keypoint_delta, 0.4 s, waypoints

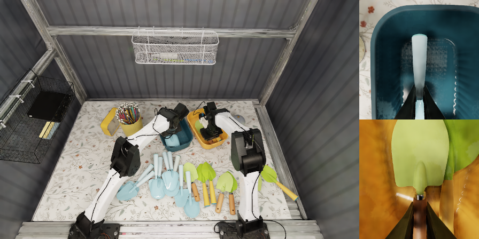R 160 867 554, -5 99 16, 92 -2 39, 22. L -56 846 584, -13 91 39, 94 -2 35, 16. Camera 893, 0 79 62, 100 0 0

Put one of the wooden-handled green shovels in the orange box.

R490503505513498514472500497 L499513501476500492506498503
